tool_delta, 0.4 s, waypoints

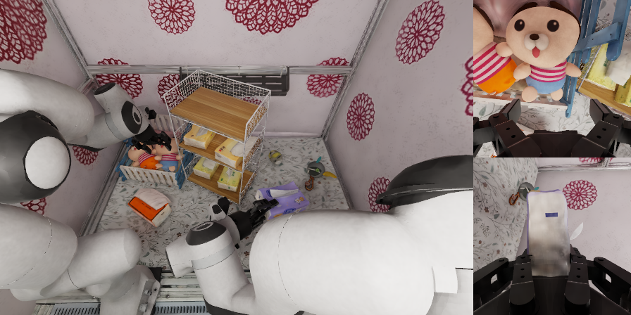R 113 611 311, 80 24 55, 17 -97 17, 36. L -324 670 607, 22 97 11, 98 -22 1, 85. Camera 878, 1 76 65, 100 -1 0

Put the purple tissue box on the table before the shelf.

R543386652521475529465 L500500500500500500499
